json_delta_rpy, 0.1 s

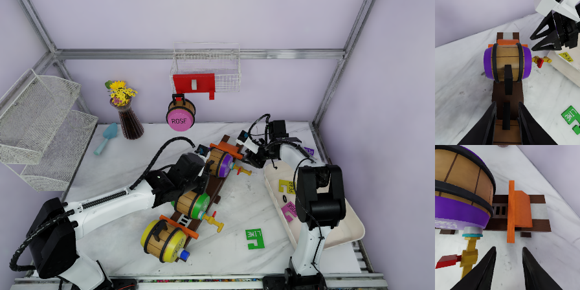R 452 -179 112, 38 58 -72, 88 -47 9, 38. L 326 -7 173, 64 -33 -69, -47 -88 0, 34. Camera -126 -55 884, 64 -1 -77, -2 -100 0

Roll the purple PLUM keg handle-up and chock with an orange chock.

{"right": {"position": {"x": 2.2, "y": 3.4, "z": -5.0}, "rotation": {"roll": -0.1, "pitch": -0.2, "yaw": 0.1}}, "left": {"position": {"x": 4.1, "y": -3.3, "z": -3.9}, "rotation": {"roll": -0.2, "pitch": -0.1, "yaw": 0.1}, "grip": 0.35}}
